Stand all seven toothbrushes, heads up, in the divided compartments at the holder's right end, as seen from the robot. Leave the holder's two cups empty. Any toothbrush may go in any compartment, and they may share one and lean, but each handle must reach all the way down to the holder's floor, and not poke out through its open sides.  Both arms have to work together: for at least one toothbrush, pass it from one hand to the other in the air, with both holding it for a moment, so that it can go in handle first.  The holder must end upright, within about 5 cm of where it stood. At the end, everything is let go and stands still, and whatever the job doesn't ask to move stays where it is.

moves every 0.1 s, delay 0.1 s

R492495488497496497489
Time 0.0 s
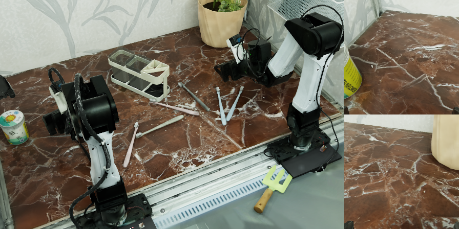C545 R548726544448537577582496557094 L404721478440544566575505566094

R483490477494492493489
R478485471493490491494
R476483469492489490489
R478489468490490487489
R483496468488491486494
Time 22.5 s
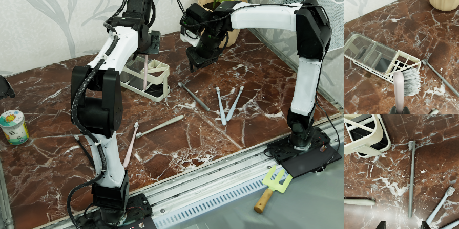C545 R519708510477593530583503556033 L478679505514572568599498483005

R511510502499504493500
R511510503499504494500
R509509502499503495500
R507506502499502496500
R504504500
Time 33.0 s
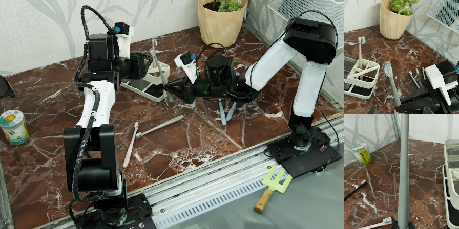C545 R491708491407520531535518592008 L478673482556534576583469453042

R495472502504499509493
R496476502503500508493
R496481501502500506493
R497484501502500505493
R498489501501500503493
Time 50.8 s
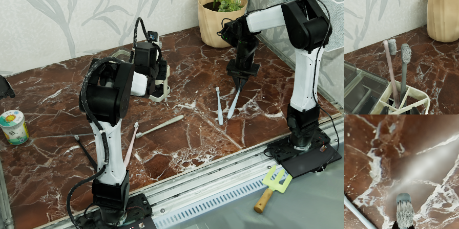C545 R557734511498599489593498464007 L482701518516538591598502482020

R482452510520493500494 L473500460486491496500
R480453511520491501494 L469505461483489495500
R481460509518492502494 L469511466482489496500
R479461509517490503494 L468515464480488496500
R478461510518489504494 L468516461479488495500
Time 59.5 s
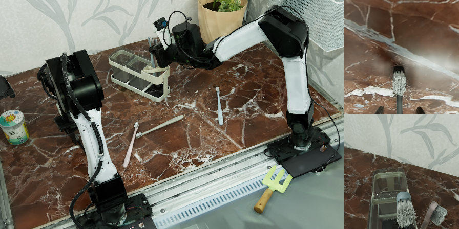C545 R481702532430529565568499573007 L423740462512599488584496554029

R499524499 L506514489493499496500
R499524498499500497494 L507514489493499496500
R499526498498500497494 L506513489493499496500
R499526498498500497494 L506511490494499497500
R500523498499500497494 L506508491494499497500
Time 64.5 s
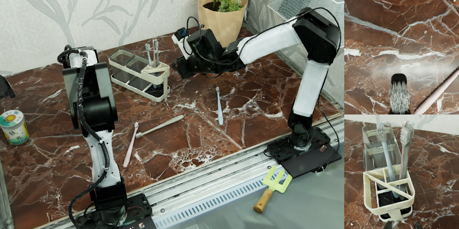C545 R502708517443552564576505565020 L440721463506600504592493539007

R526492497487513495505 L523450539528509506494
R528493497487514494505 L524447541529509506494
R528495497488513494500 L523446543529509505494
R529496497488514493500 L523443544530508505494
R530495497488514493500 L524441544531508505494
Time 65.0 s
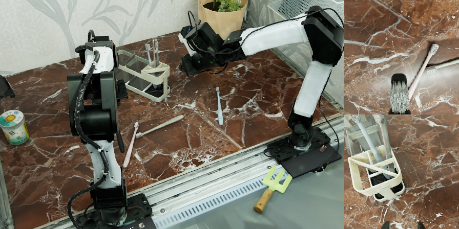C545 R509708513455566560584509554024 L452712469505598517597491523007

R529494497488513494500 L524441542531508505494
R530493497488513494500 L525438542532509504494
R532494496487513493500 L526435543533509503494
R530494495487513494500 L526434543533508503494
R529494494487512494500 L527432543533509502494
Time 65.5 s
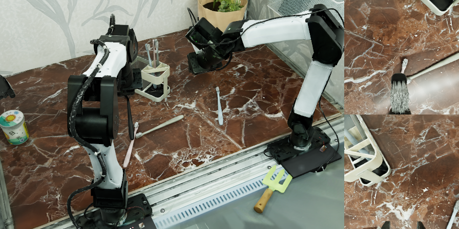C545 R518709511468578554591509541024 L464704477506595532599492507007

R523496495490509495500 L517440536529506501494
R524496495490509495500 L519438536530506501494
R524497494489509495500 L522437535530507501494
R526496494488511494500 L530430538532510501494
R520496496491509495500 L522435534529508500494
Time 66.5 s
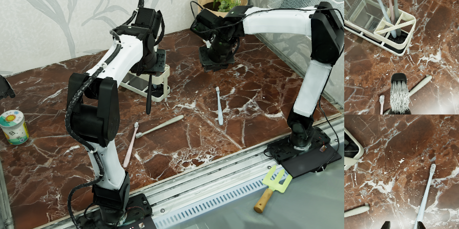C545 R530708506485591538598507520026 L481688489511583555599497484007

R527500492487510492500 L504453520520500498494
R521500493490507493500 L504453519519500497494
R520500493491506493500 L504454519519500497494
R518500494491506494500 L505454519519501497494
R518499495492506494500 L504459516517501497494
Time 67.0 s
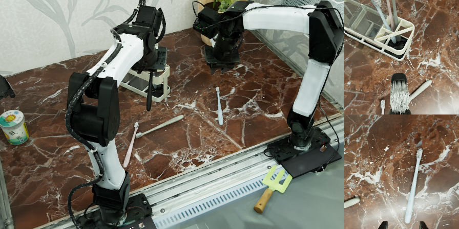C545 R536708504493596528599504511029 L481686491511581558599498484007

R518498495492506494500 L503468511514500497494
R517498494492506494500 L502477507510500498494
R517498494492506495500 L502485504506500498494
R516498495493505495500 L501494503
R513498495495504495500
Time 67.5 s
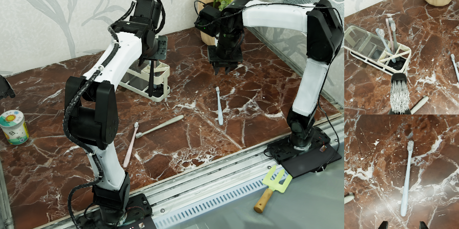C545 R540708503497598521600502506029 L482676495513572568598498483007

R510497496496503496500 L500502500
R508497497497502497500 L500503499
R508497498498502497500 L500503499
R507497499498502497500 L500502499
R507497499499502497500 L500503499
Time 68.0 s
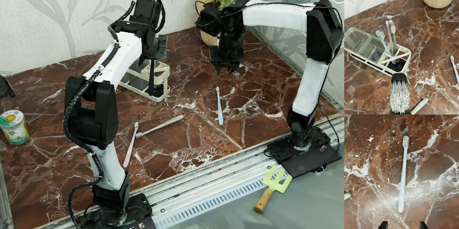C545 R541708502499598519600501504029 L483675495514571569598498483007

R505498499 L500502499
R504500499 L500503499
R502500500 L500503499
L500502499
L500502499
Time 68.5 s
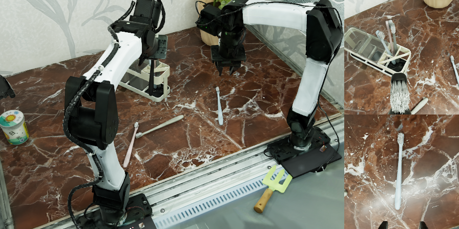C545 R542707501501599517600499502029 L483675495514571569598498483007

L500502499
L500502499
L500502499
R499505505499500501500 L502500514506500500494
R498511507497500501500 L505498528514500500494
R497516510495500502500 L508497541520500499494
R495519508494499503500 L510496548523501499494
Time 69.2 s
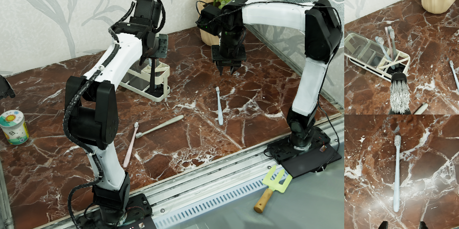C545 R543709503502599516600498500029 L484675498515567573598498482007

R493519507493498504500 L509492552526500499494
R493520505493497505500 L509488553528500500494
R494522504492497504500 L509485553529499499494
R494523503492497504500 L509483553530499499494
R494523503492497504500 L505488538523499499494
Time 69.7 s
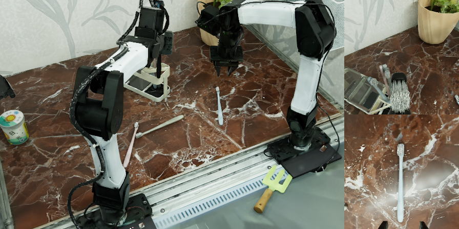C545 R542714508499599511600501498029 L488676515517546587598501480007

R494523503491497504500 L502494523516499500494
R494523503491497504500 L498498511511499500494
R494523503491497505500 L497504507508499500494
R493521504492497505500 L497514505504498501494
R493520504492498506500 L497519505503498501494
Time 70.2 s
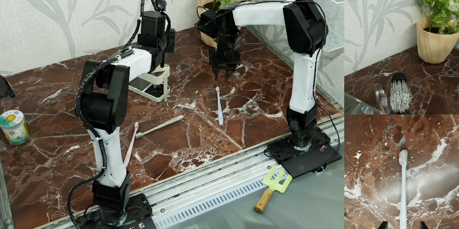C545 R541722512497600503600503497029 L490675521518533593598502480007

R493520504492498505500 L497525505
R493520504492498506500 L498531504
R492518505493497506500 L499537504
R491517506493497506500 L500541505
R493523501492497503500 L502546505500499501494
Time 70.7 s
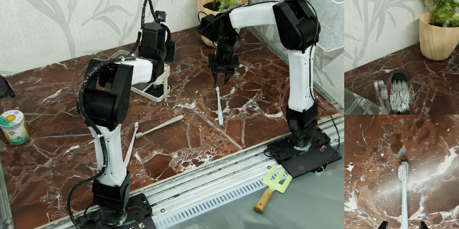C545 R541729515496600496600504495029 L489685522516532593598503482007

R495527496491497500500 L504541505
R497525493491497499500 L503526505503500501494
R498521492492498499500 L503518505503500501494
R498515493493498500500 L504515504503500501494
R498512494495498501500 L504516503
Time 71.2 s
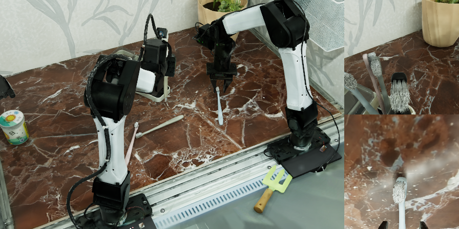C545 R541738514499599487600500496029 L489699523516535592598504482007

R498510494495498501500 L503518502
R498507494496498502500 L502515501
R498508494495498501500 L501512501
R499509493495499501500 L501511501501499502494
R500511492494499500500 L501513500
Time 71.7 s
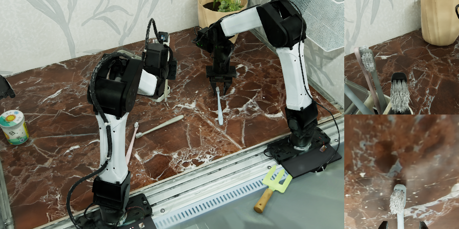C545 R542741514501599485600498496029 L491703524516534593598504481007

R500511492494499500500 L501516500
R500511492494499500500 L501516500
R499508493495499501500 L500513500
R498505493496499502500 L500510499
R498505494496499502500 L500507499
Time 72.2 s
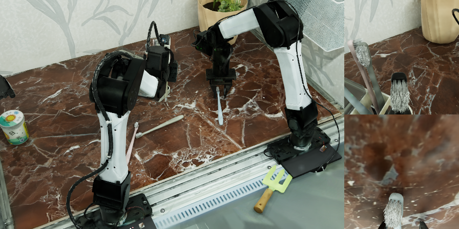C545 R542743513503598482600496496029 L491705524516534593598505482007

R498505494496499502500 L500507499
R498505494496499502500 L500508499
R498505494496499502500 L500508499
R498505494496499502500 L500507499
R498505494496499501500 L500505500
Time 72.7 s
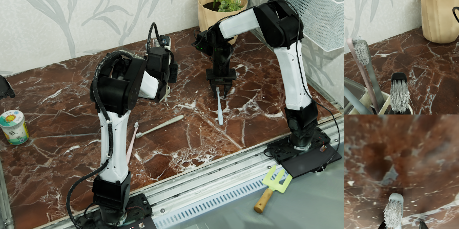C545 R542744513503598482600496496029 L491706524515533593598505482007

R499505494497499501500 L499503500
R500505495 L500503500
R500505495 L500503499
R500505495 L500503499
R500505496 L500503499
R500505496 L500503499
R500505496 L500503499
R500505496 L500503499
R500504496 L500503499
R500504496 L500503499
R500505496 L500503499
R500505495498499499471 L500503499498500501515
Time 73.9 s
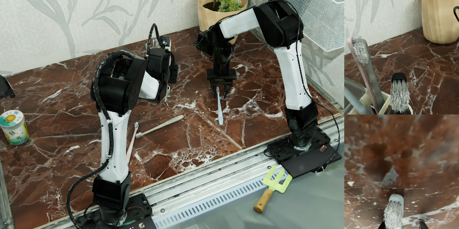C545 R542744513501598480600498496029 L491706524515532593598506482007

R500504496499499500471 L500503499498500501515
R503504495499499498489 L500502499498500501512
R504504497500499497494 L500498501
R504504497500499497494 L500495502
R504504497500499497494 L500493502
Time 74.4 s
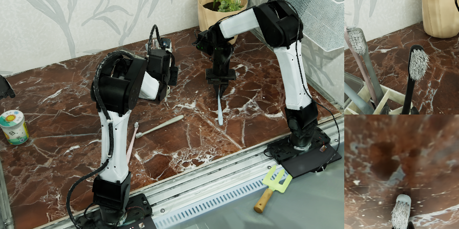C545 R541744513499598479600500496007 L491709523515536592598507482020

R504499497 L499490497
R504494497 L499486492
R503481497505499498494 L496482478
R502468497510498498494 L494476466
R501455497514498498494 L493469459504500498500
R502455501514500499494 L495471472504499498500
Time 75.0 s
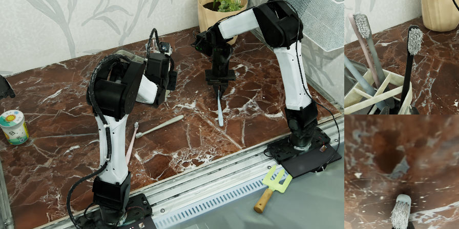C545 R541743511501598480600499499007 L490708516514538591598507481020

R500449505517500501494 L487480475499497497500
R499449504518499501494 L479489474493495496500
R498448502519497501494 L473495468489494496500
R493446501520495503494 L467495468487492495500
R490446501521493505494 L462500469484490494500
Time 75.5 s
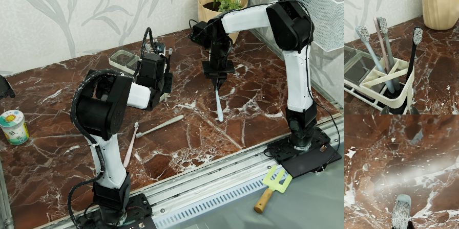C545 R538730510500600495600500505007 L485702505513541590598506484020

R491453503519494505494 L468506473484491495500
R487452503519492506494 L468510471481491495500
R485451504520491508494 L468509470480491494500
R485453506519492508494 L472502475484492494500
R482449506520490510494 L472495475485492493505
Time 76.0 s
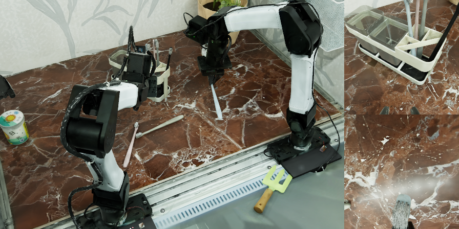C545 R532721507496599509598502519007 L471705495503559580600502496020

R480446507521489511494 L471495472484492493505
R483450507520491510494 L474495476486492493500
R480447507521490511494 L473495473485492493500
R479444507522490512494 L473497470483492493500
R482447508520491512494 L476495474486493493500
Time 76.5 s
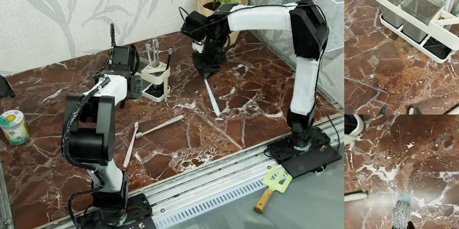C545 R526713505488597521594504534007 L459706486498574567600498506024

R480444506520490513494 L475495472485492493500
R479441506521490513494 L474495469484492493500
R481445506520491513494 L477494473487493494500
R480442506521490514494 L476496471485493494500
R480439506521490515494 L476500469483494494500
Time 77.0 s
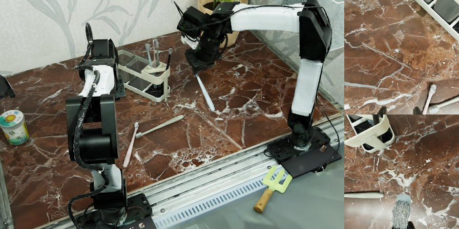C545 R519706503479593530587504549007 L447706478494585553598495519024

R482442506520492514494 L478499473485494495500
R480439505520491515494 L477500471484494495505
R481438505520491515494 L479500471484495495505
R481438505519491515494 L477499472485495495500
R487444507516495515494 L487498480489497496500
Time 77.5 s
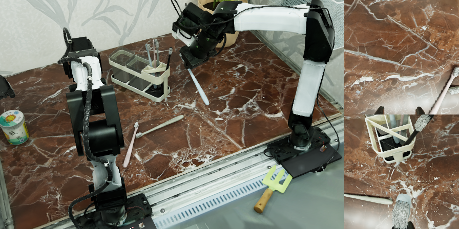C545 R511697502467586538577501564007 L435708468493594533595496531029

R490446507515497514494 L491497482491498496500
R492447507514498514494 L492496484492498496500
R491447505513497514494 L489496484493497496500
R491447505512498514494 L490496486494497496500
R493447506512499514494 L493496488495498497500
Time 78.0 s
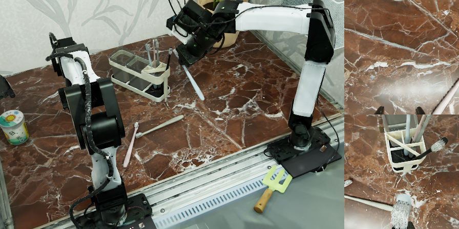C545 R506693501460582541570498571007 L429708462494598521593498536029

R494449506511500514494 L495495490496498497500
R495450506511500514494 L495495491496498497500
R496450506511500514494 L494495490496498497500
R496449506511500514494 L494495490496498497500
R497450507510501514494 L496495492497498498500
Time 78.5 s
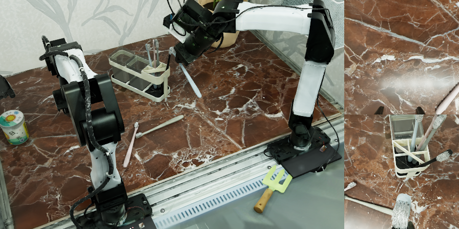C545 R504691501457579543567496575007 L426709459496599516593498538029

R498452507509502514494 L499495494
R500453508508503514494 L500495496
R501454507507503513494 L500495497
R501455507507503513494 L500495497
R501455507507503513494 L500495497
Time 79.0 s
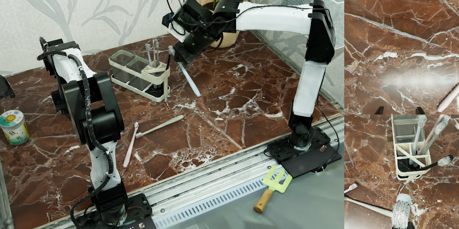C545 R503690501455578543565496576007 L425709458496599514592498538029

R502460506506503512494 L500495498
R501473505505502508494 L500497498
R500488503502501504494 L501498499
R499501502
R499506500
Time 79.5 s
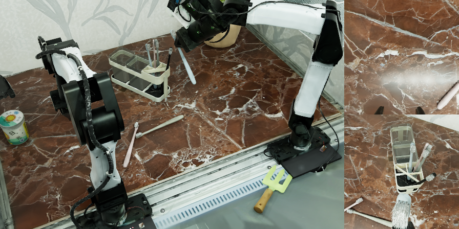C545 R503677503447569549567499574007 L425708457497599513592498539029

R500506500
R500506500
R500506500
R500506499
R499505499
R500505499
R500505500
R500505499
R489503508504500503494
R478501517509500509494
R469497525514500513494
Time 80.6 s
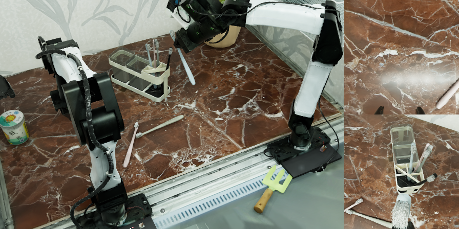C545 R501678503446568550567499574007 L425708457497599513592497539029

R465491530517501517494
R463482534519501520494
R462477536520501522494
R462475536520501522494
R462475535520502522494
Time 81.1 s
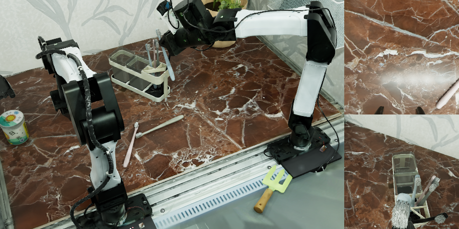C545 R489681513436549559566496575007 L425708457497599513592497539029

R474480525515502517494
R485485515510502513494
R495490509506501509494
R499495507504502507494
R500504506503502504494
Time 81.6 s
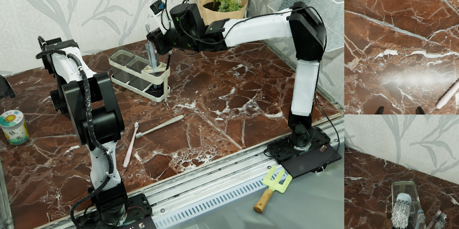C545 R480680520430533564566496575007 L425708457497599513592497539029

R500510505502502503494
R499517505502502503494
R499522505502502503494
R498528505501502502494
R496530505501502503494
